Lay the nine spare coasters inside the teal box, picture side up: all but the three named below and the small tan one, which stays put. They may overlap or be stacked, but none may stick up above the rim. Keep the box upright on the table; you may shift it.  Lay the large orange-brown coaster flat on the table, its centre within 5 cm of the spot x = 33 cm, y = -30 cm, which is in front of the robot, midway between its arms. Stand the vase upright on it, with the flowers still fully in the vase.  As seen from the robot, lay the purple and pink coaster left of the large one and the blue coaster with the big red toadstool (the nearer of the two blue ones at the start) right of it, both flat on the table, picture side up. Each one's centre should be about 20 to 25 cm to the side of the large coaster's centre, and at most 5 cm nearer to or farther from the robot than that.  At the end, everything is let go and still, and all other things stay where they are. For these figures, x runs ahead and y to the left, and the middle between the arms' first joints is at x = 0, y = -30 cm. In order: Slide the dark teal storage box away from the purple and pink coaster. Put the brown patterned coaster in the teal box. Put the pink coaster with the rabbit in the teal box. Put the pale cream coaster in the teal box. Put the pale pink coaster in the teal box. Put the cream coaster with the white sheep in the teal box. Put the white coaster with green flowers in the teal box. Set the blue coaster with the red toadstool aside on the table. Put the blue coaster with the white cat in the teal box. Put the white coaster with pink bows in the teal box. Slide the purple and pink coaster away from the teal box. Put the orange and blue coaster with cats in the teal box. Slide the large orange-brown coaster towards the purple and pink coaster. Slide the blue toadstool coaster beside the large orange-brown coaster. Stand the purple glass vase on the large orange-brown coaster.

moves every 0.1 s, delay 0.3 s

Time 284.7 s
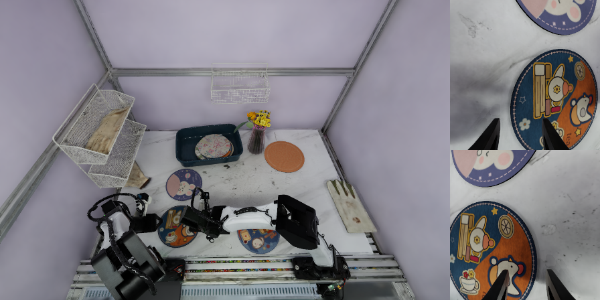C550 R473713324468586539595531508039 L431711323536585538593463494040

R497507500 L495507505502500503500
R497507502 L495507505502500503500
R499510501 L496507504
R500512500 L497507503
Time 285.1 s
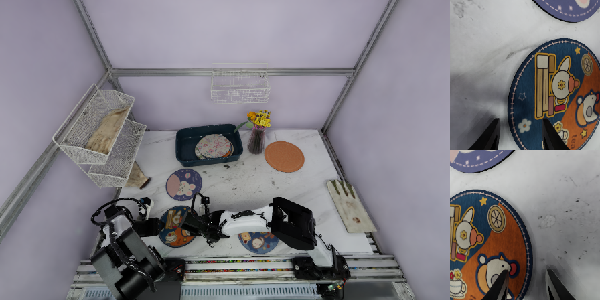C550 R473717322468587538595531508039 L432715321537585538593462495040

R501513500 L499507502
R502513499 L500508500
R499513498498500497500 L504507498
R496513498498500497500 L507507497498499502500
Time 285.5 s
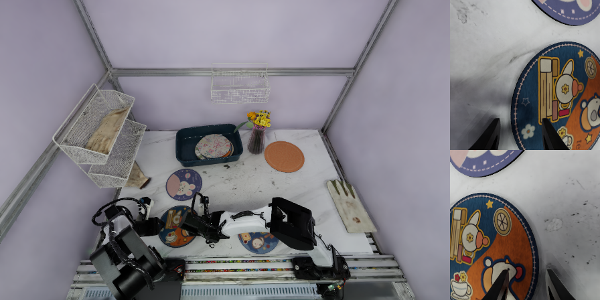C550 R471717323466585540594534509039 L432716323536584540593463494040

R493512497497500497500 L511506496497499502500
R492511497497500496500 L512505495496499501500
R493510496496499496500 L512504494495498501500
R490508495496499497500 L515502494495498498500
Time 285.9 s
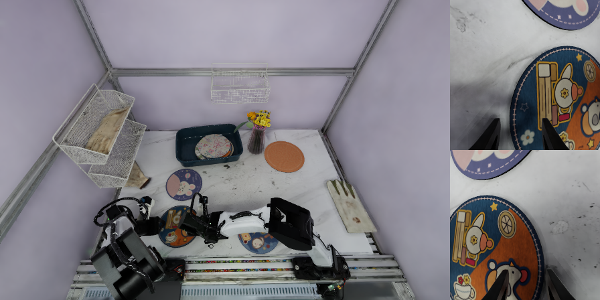C550 R469717323465584541593535508038 L433716324535583542593465492040

R489507495496499499500 L516502493496498497500
R488507495496499501500 L517501493496498494500
R488506495496498502500 L517501492496499493500
R488506495496498503500 L517501493496500492500
